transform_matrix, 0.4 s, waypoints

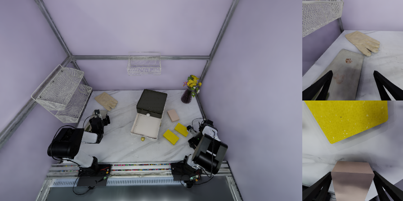R 168 -410 19, 2 2 -100, 50 -87 -1, 90. L 372 344 75, 88 31 -37, 28 -95 -11, 95. Camera -122 -59 891, 63 -2 -77, -2 -100 1
right matrix: 0.867 0.498 0.024 0.168 0.498 -0.867 0.020 -0.410 0.031 -0.006 -1.000 0.019; gripper: 0.090
left matrix: 0.390 0.285 0.876 0.372 0.008 -0.952 0.306 0.344 0.921 -0.112 -0.374 0.075; gripper: 0.095

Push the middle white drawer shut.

right matrix: 0.879 0.477 -0.012 0.158 0.477 -0.878 0.053 -0.399 0.015 -0.053 -0.998 0.060; gripper: 0.091
left matrix: 0.390 0.285 0.876 0.372 0.008 -0.952 0.306 0.344 0.921 -0.112 -0.373 0.076
